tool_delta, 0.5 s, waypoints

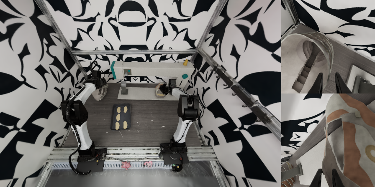R 217 693 619, -36 66 66, 63 69 -35, 16. L -379 611 626, -20 67 71, 88 -19 43, 20. Camera 802, 0 78 62, 100 -1 0

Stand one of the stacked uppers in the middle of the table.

R489490439490529502500 L502501538501502501499
